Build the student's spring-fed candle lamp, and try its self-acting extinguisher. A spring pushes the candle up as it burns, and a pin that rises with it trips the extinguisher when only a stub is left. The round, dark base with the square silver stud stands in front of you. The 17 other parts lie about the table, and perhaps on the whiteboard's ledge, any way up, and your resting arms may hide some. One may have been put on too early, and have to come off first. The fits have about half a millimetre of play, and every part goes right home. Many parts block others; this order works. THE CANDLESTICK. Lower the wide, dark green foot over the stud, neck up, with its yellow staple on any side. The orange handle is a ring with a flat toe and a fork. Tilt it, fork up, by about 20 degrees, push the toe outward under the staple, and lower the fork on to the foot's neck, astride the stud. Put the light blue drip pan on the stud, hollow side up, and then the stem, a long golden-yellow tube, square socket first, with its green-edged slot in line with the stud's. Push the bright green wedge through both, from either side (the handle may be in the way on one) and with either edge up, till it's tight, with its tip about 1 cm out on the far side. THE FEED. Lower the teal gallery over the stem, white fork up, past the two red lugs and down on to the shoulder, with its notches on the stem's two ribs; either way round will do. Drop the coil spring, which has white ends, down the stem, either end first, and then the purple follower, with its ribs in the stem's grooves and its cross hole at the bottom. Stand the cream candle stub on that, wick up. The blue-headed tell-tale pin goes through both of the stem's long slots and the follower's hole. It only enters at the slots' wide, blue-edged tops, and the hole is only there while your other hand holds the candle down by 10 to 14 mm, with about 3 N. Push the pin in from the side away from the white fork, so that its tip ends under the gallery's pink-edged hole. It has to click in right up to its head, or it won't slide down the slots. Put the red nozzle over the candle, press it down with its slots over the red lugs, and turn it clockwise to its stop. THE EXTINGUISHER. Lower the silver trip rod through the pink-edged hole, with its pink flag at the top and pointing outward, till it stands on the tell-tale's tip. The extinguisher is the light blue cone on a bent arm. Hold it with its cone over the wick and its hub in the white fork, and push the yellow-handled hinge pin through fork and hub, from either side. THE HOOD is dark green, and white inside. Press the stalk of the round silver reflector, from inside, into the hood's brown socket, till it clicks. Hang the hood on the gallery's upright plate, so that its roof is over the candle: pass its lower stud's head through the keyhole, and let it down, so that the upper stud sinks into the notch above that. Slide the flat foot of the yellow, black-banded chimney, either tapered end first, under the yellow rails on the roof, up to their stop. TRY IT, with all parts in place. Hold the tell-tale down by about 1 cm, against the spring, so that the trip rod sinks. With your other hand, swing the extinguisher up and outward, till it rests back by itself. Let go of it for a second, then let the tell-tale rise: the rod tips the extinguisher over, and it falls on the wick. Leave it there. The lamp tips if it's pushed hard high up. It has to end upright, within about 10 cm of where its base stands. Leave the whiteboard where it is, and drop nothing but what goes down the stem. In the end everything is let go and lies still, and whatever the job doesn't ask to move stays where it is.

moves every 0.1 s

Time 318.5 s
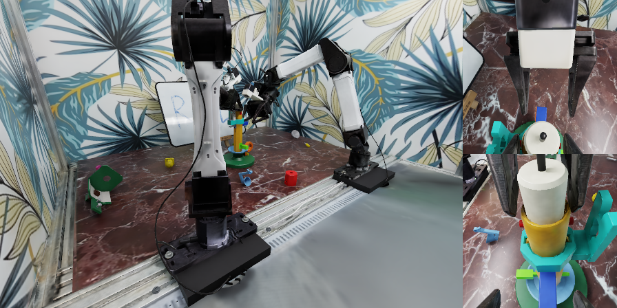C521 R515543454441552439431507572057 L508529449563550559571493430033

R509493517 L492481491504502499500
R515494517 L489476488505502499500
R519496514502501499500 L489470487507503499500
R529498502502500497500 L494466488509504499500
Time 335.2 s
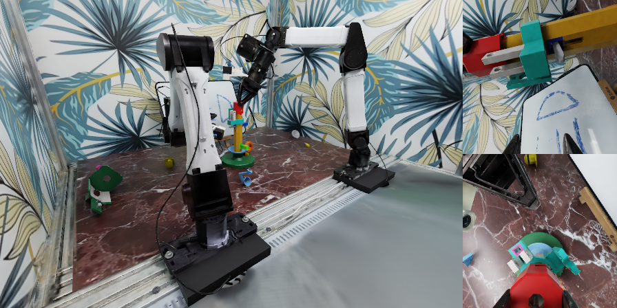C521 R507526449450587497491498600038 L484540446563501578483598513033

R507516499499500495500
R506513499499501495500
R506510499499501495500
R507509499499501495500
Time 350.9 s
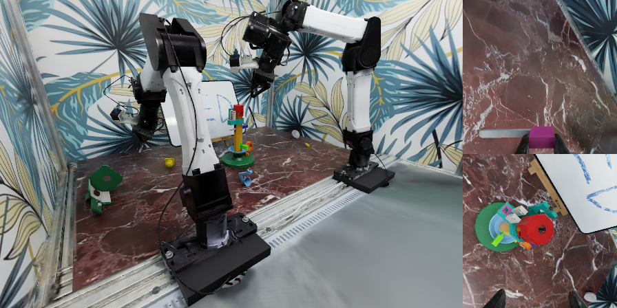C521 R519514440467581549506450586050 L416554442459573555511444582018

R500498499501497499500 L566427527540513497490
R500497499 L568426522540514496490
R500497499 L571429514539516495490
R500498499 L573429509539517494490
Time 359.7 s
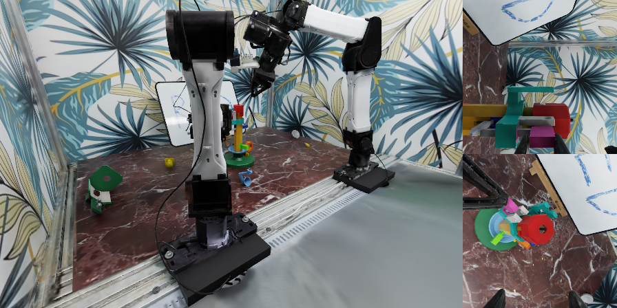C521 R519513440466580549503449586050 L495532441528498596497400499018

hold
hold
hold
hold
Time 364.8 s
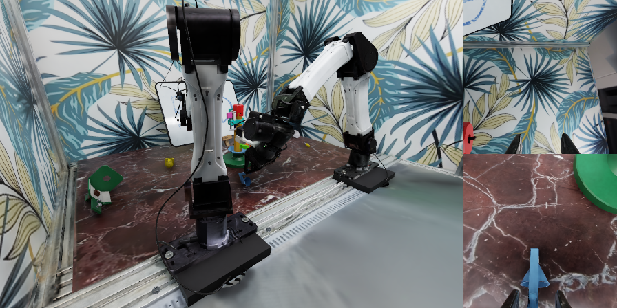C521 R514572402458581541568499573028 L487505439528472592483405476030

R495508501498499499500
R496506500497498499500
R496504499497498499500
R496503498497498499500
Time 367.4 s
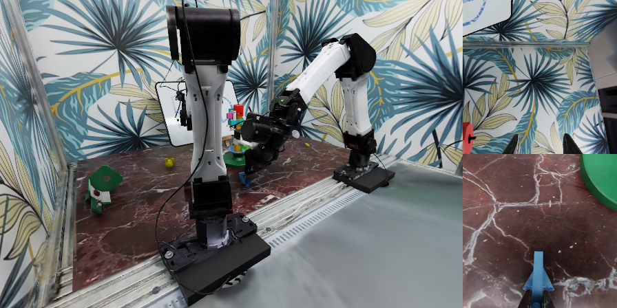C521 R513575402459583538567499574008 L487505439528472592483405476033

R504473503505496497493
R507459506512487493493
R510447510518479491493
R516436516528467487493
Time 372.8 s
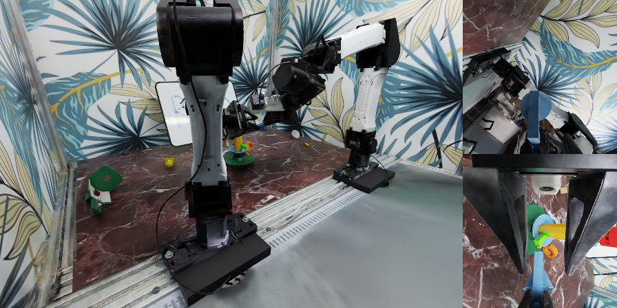C521 R527535413449565556480428566008 L520534416585520549480426565033

L499511505499497501500
L498510505499497501500
L497509504499496501500
L497508504499496501500
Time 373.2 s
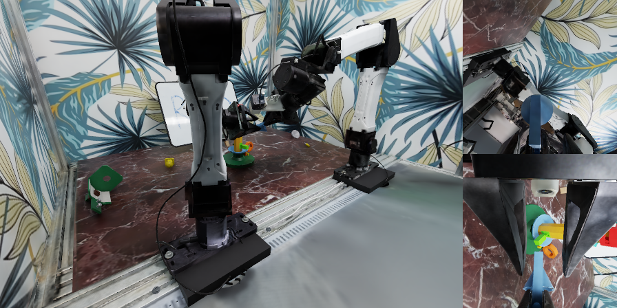C521 R527535413449565556480428566008 L520535416585520548480427565033

L497508503500497502500
L497508503500497502500
L498507503500497502500
L498506502
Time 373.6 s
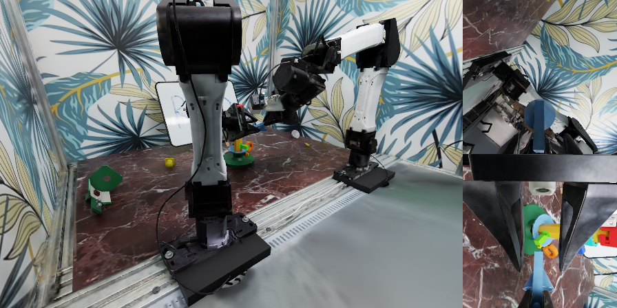C521 R527535413449565556480428566008 L520537417584521550479427565033

L499503502
hold
hold
hold
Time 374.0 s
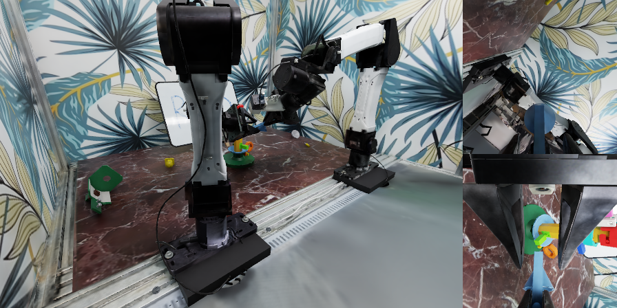C521 R527535413449565556480428566008 L519537417583522551479427565033

hold
L500499499500501500467
L500499499500501500467
L500499499500501500487
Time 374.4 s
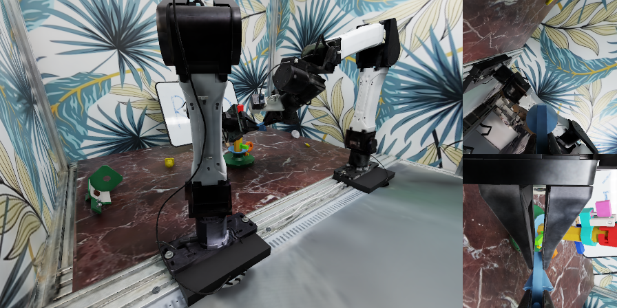C521 R527535413449565556480427566008 L520538417583522551479427565007

L500499500500500500494
L500498500500500499493
L500498500500500500493
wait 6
L500498500
L500498501
R500500500500500500525 L500498501
R500500500500500500525 L500498501
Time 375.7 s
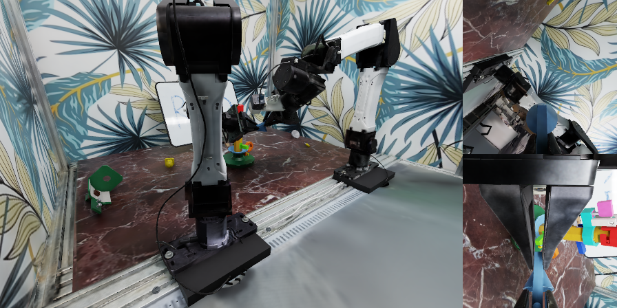C521 R527535413449566556480428567022 L520538417583522551479428566007

R500499500500500500519 L500498501
L500498501
L500498501
hold
R502497500
R504495498
R509490494501501500500
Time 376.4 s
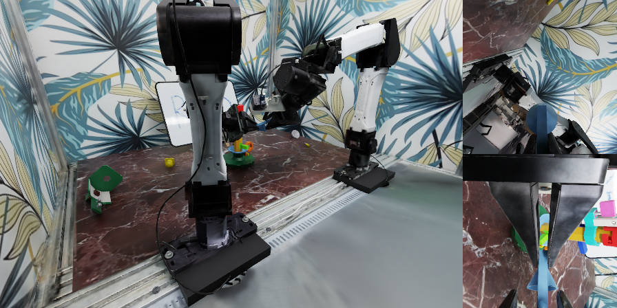C521 R528535412449566555478428566031 L520538417583522551479427565007

R514485491
R520480494499505501500
R525478500498508502500
R532483515496514503500
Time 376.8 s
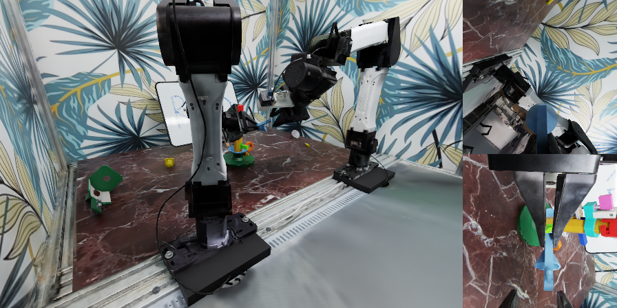C521 R533532408451568555478429567031 L520537417583522551479427565007

R539487527493518504500
R549494542490523505500
R558502551488527505500
R560512553486529505500
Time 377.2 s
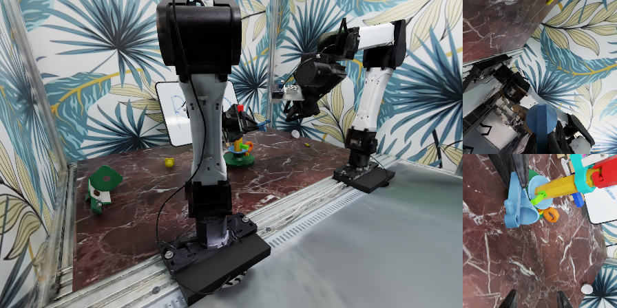C521 R544531417458570558492434574031 L520537417583522551479427565008

R558517547485530506500
R545525541483532508500
R533530538482533510500
R516536541481536512500
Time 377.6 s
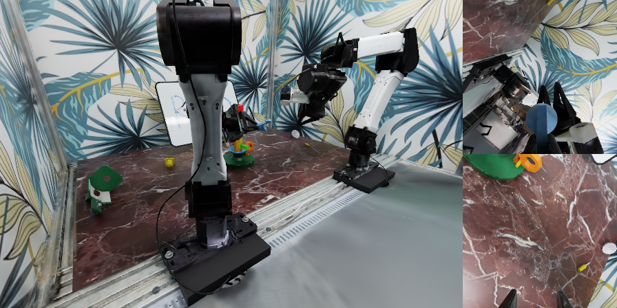C521 R562540435476578558524446581031 L520537417583522551479427565008

R503539543480537515500
R496539551482538518500
R494539557484537520500
R499535562488534521500
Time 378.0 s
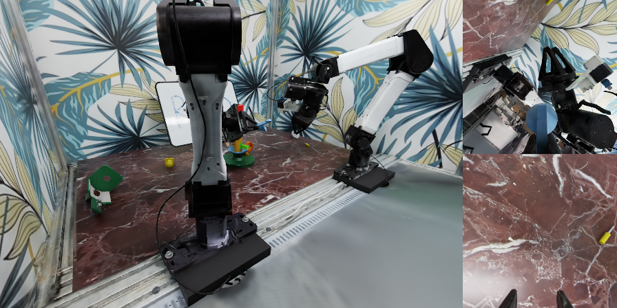C521 R567554454494585552565464567031 L520537417583522551479427565008

R503532565492531521500
R511528565496528521500
R517524565499526522500
R528520561502525521500
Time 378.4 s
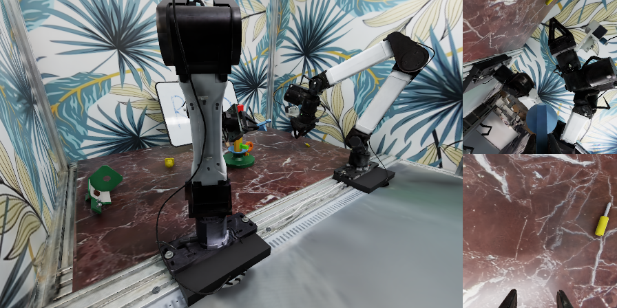C521 R578565474500588548590479537031 L520537417583522551479427565008

R535517559505524519500
R537514547506520515500
R536512538506517512500
R527508525505512509500
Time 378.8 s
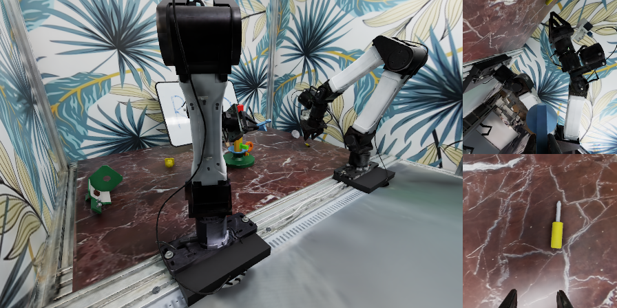C521 R592571485504588548599489513031 L520537417583522551479427565008

R520505518504508506500
R508501512503503505500
R501499508503501504500
R498497506503500503500
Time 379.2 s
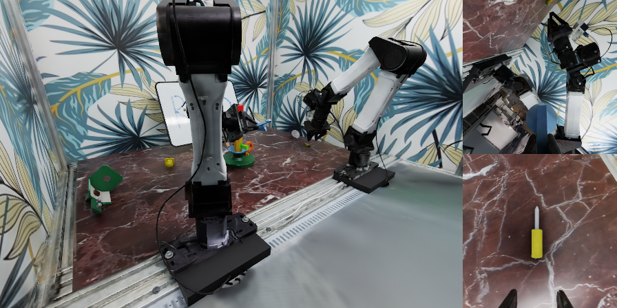C521 R597573489504587548600492505031 L520537417583522551479427565008

R498497505503500502500
R498498505503500502500
R498498505503500502500
R499498504
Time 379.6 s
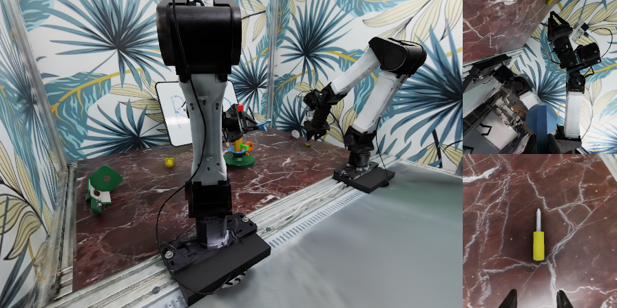C521 R597573489503587550600493505031 L520537417583522551479427565008

R500498503
R500498502
R500498501
hold
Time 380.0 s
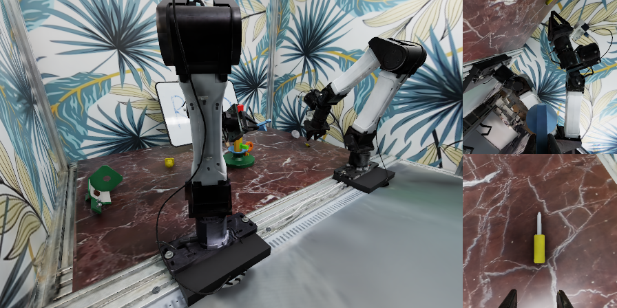C521 R597573490503586551600494505031 L520537417583522551479427565008

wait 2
R500501502
R500503503
R500507506
R500511508500499500500
R500514509
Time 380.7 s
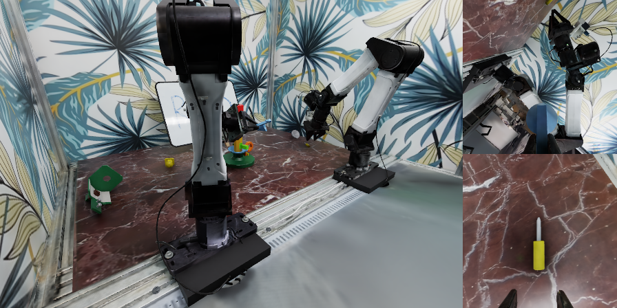C521 R597574491502586551600494505031 L520537417583522551479427565008

R499514510
R498513512501499501500
R498513511
R498510508
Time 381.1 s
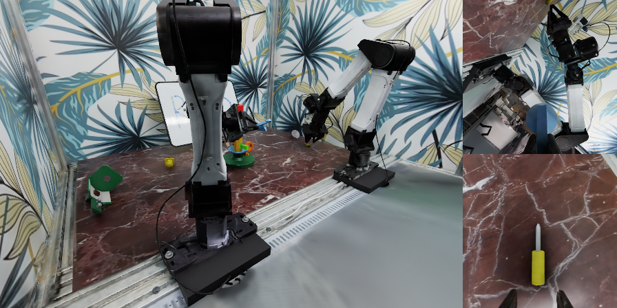C521 R597578494502586551600495505031 L520537417583522551479427565008

R498509507
R499509506500499500500
R500511505
R501511503
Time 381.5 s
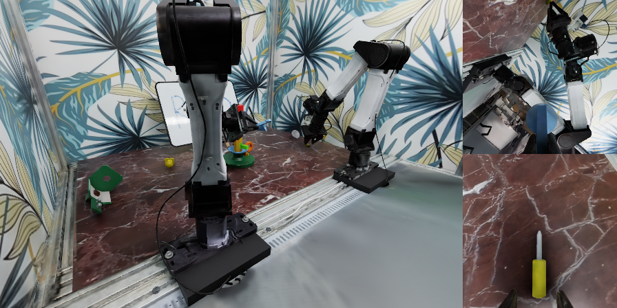C521 R597580496501585552600495506031 L520537417583522551479427565008

R501511501498499500500
R501511501497499499500
R501509500497500499500
R500507499
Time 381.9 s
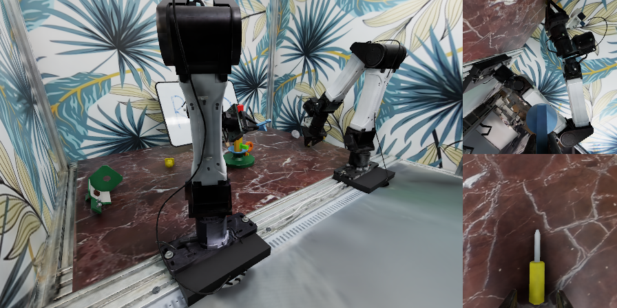C521 R597582496502586551600494506031 L520537417583522551479427565008

R500504500
R499503501
R499503501
R500503501
R499502501
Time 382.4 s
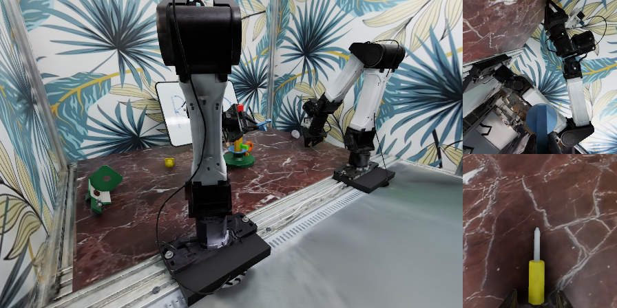C521 R598583496502587549600494506031 L520537417583522551479427565008

hold
R499499502
R499498502
R499498502
R499498502
hold
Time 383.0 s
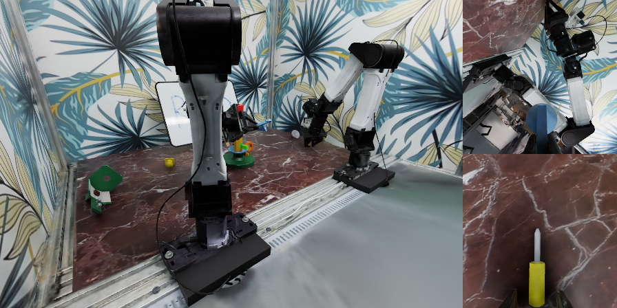C521 R597583496502587549600494506031 L520537417583522551479427565008

hold
hold
hold
R501500500500500500469
R501500500500500500469
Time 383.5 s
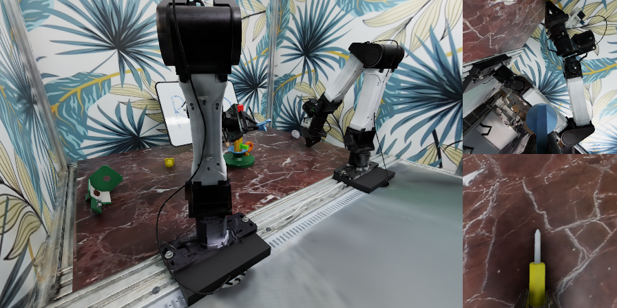C521 R597583496502587550600494506012 L520537417583522551479427565008

R500500500500500500488
R500500500500500500490
R500500500500500500490
R500500500500500500490
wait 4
R500497499 L497500497503501502493
R501494498499500500490 L494499494505502504493
R499485498499498499490 L488497487512503510493
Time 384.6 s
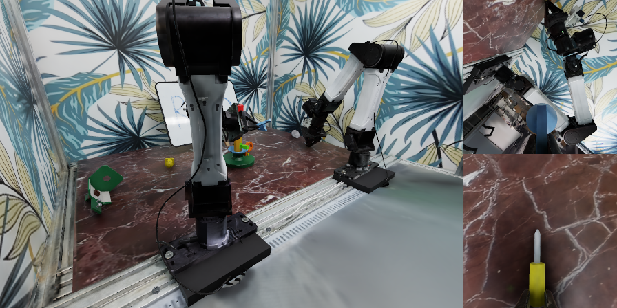C521 R597583496502587549600494506011 L519537416583522551481424563008

R498476497499497498490 L483496480516505515493
R487467492502489494490 L479491477525508522493
R479464487504482490490 L479489475531511527493
R464466475508470484490 L482488483536513533493
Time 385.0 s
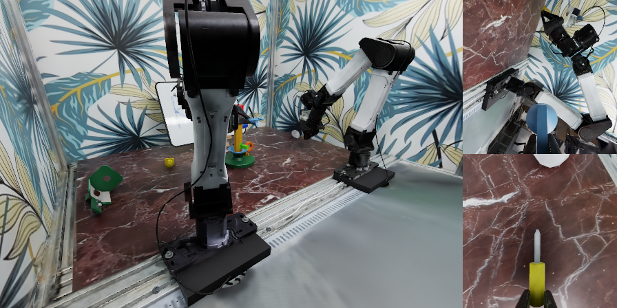C521 R591572496498584554598491518011 L512530412579526555502408539008

R456467469511463480490 L485487490539515537493
R452467461515458478490 L487486503541518540493
R454470455518456477490 L486485513543518543493
R460473449521456478490 L485487519542518545493
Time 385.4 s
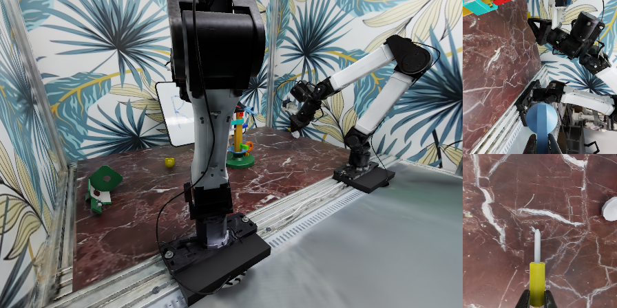C521 R570559484481574564577471557011 L509520414577532556542409494008

R465474446523457478490 L484490521541518546493
R467471445526458482490 L484489525539518546493
R466468446528459486490 L484488530537519545493
R463467450528463490490 L486488541534518543493
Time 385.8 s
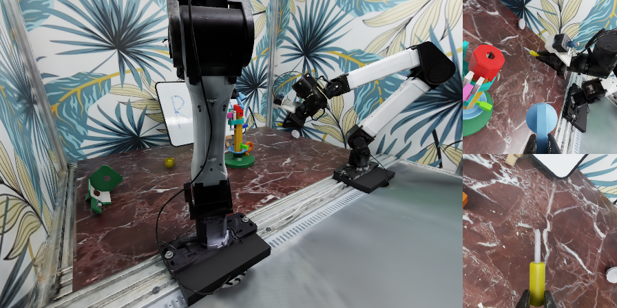C521 R554548464454561565538447576011 L504511423570540560570446453008

R457465455528465494490 L489489549531518541493
R449466460526469496490 L493496553526516535493
R443463463525472498490 L494501553521514530493
R444465465522476500490 L496510541514510522493
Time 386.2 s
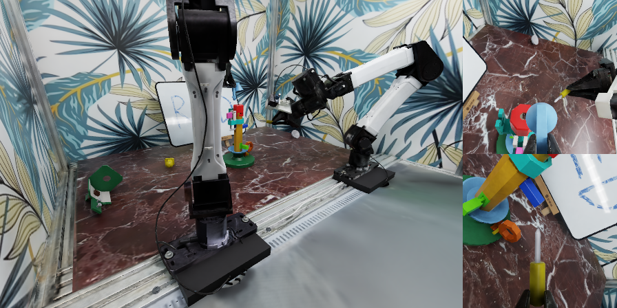C521 R540542450437552558508430571011 L503507438565545561573484434008

R450468466519479501490 L498514531509508516493
R465475474515486502490 L499519516504505509493
R475481481511490502490 L499520509502503505493
R487486492507495502490 L499521504500502503493
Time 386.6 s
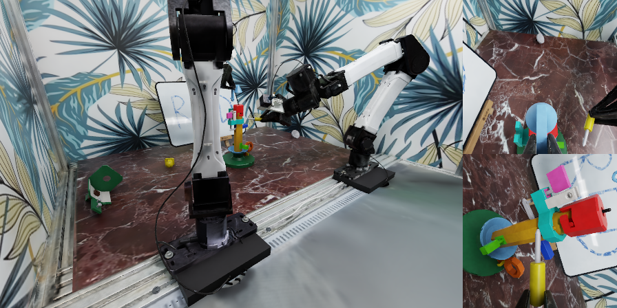C521 R527537439427545551492420560011 L503509445564547561570498429008

R493488498504498503490 L499524502
R496489500503500503490 L500524500497501501493
R497490500502500503490 L500522500497501501493
R497491500502500503490 L499518500
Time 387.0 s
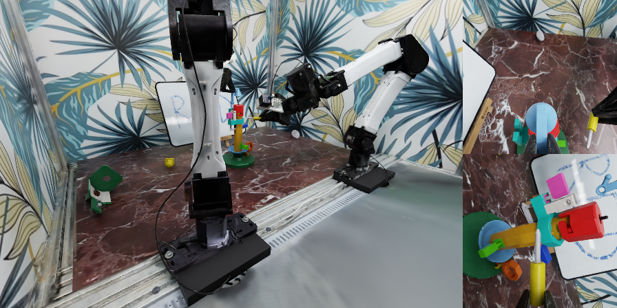C521 R526537439426544551492419558011 L503512445563548561570498428008

R497492500502500503490 L499516500
R498493500 L500515500
R499494500 L500515500
R500496500 L500514500
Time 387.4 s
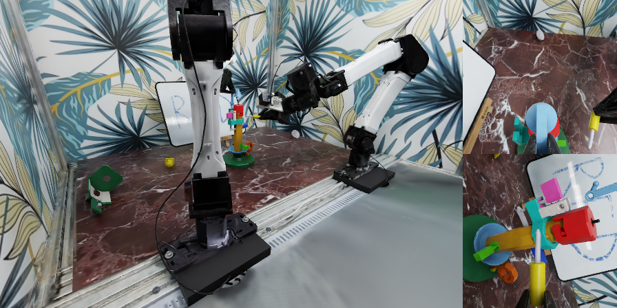C521 R526535439425542551493418557011 L503512445563548561570499428008

R500498500 L500513500
L499509501
L499506501
L499504501
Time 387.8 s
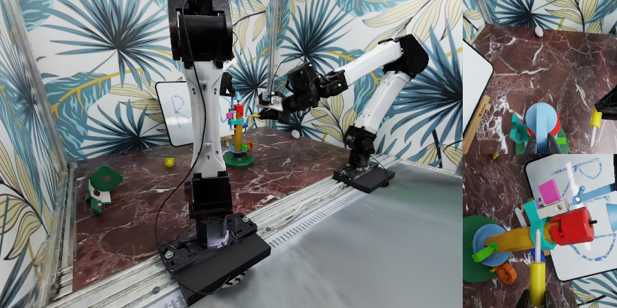C521 R525535439425542552494418557011 L503515445564549559569498428008

hold
hold
hold
L501503500499499499493
L502505499498499499493
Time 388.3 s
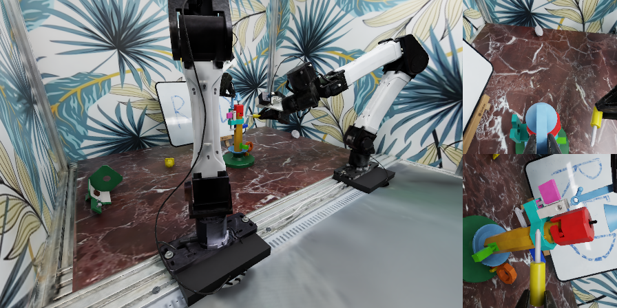C521 R525535439425541552494418557011 L503516445564550559569498428008

L501504499
hold
L501498500
L501498500
L501498500
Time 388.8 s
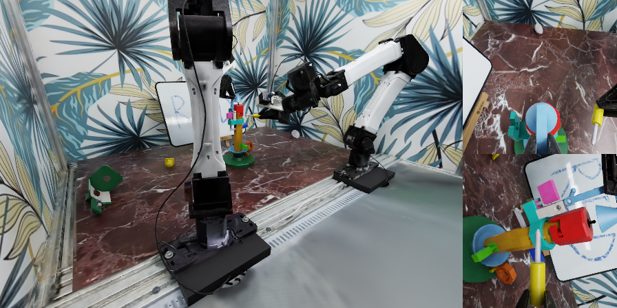C521 R525534439425541552494418557011 L503517445563550559569497428008

L501498500
L501498500
L501498500
hold
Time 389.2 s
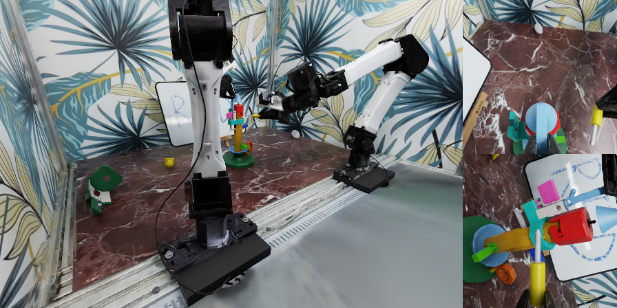C521 R525534439425541552494418557011 L503517445563550559570496428008

hold
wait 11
L501499501502500501493
L501500501
L500502500
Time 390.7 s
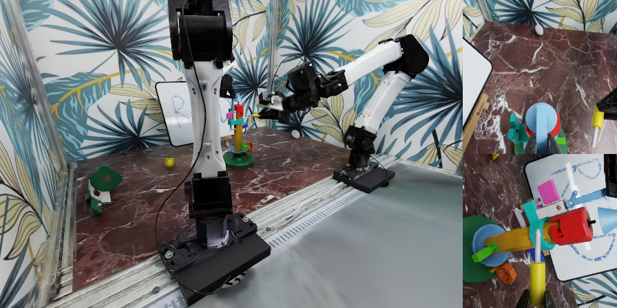C521 R525534439425541552494418557011 L503517445563550560570497428008

L500505499
L500507498
L500508498
L500508497
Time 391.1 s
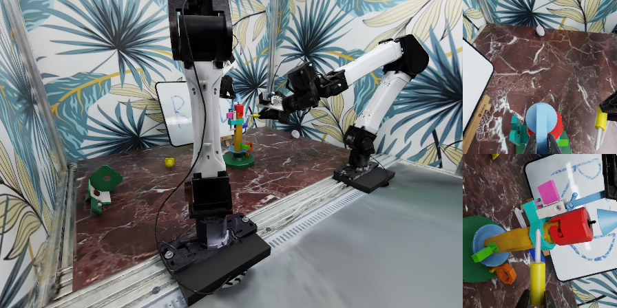C521 R525534439425541552494418557011 L503517446563549560570499428008

L500510496
L500511496
L500511496497500500493
L500511495496500500493
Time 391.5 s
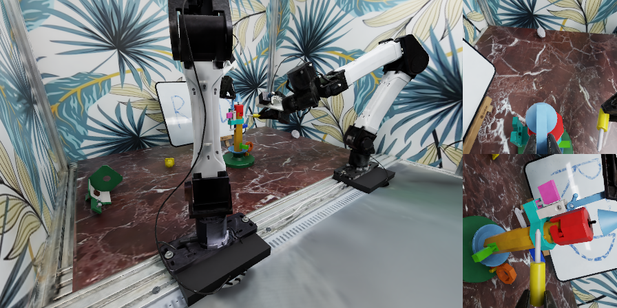C521 R525534439425541552494418557011 L503517446563548561570500428008

L500511495496500499493
L500511495496500499493
L500511495496500499493
L500511495496500499493
L500511495495499499493
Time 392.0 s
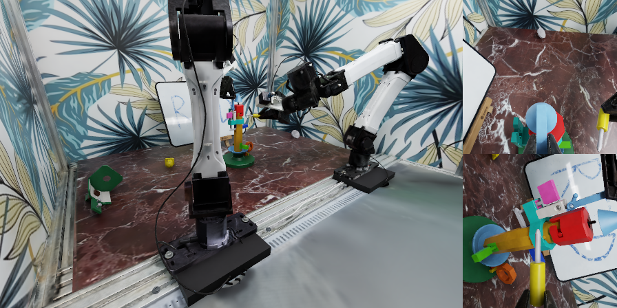C521 R525534439425541552494418557011 L503517446563547562570501428008

L500511496495499499493
L500511496495500499493
L500511496495500499493
L500510496495500499493
L501505498497500500493
L500501499498500500493
L500497500500500500493
L499494501501500500493
L500494501
L500496500500500500493
L501496498497500500493
L500497496496499500493
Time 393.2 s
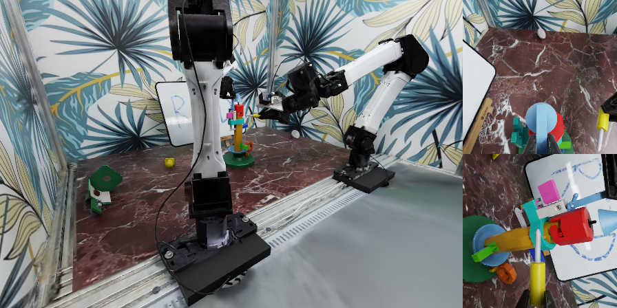C521 R525534439425541552494418557011 L503517446563547561569501428008

L500495497495499500493
L499495498495499500493
L499494499497499500493
L499493502
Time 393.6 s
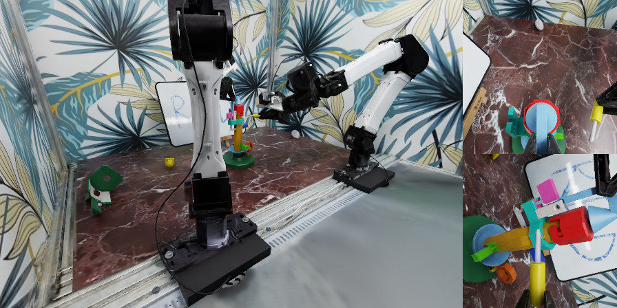C521 R525534439425541552494418557011 L503519444562552559571496429008

L500489503
L501488504
L501488504
L501488503
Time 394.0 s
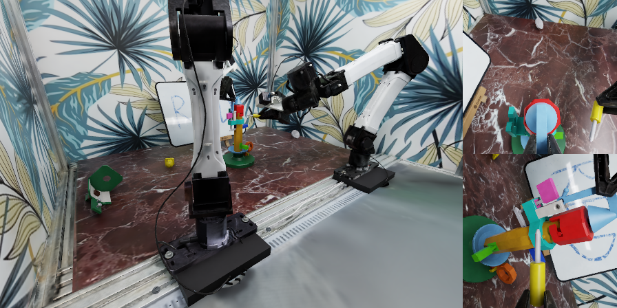C521 R525534439425541552494418557011 L503519444562552558571495429008

L501488503503501500493
L501490503503501500493
L501492503503501500493
L501495503
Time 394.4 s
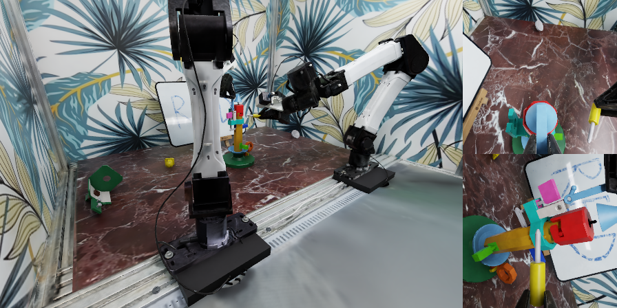C521 R525534439425541552494418557011 L503517444562552559570495429008

L501497503
L500497503
L500498503
L500498502
L500498502
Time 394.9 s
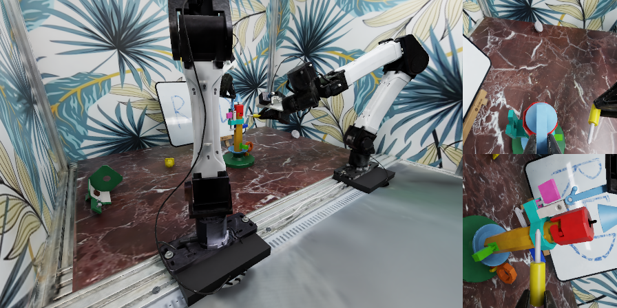C521 R525534439425541552494418557011 L503517444563551559570495429008

L500498502
L500498501
hold
hold
